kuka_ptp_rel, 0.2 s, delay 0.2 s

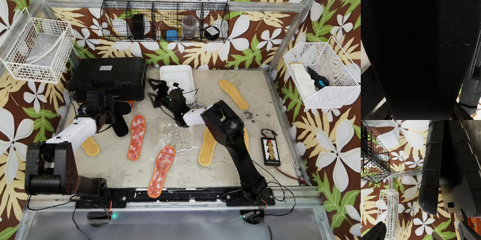R joints 39 136 82 55 -6 98, 481 124 135, 69 72 1, -10 11 -99, 84. L joints -1 81 43 -7 -2 -91, 381 304 105, 71 2 -70, 70 0 71, 67. Camera -147 8 871, 52 -3 -85, -2 -100 2

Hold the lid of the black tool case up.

R: PTP_REL {A1 0.00, A2 1.26, A3 1.94, A4 -0.33, A5 -0.08, A6 0.05}
R: GRIP(85.4)
L: PTP_REL {A1 0.37, A2 0.06, A3 -0.06, A4 0.33, A5 0.00, A6 0.13}
L: GRIP(64.4)
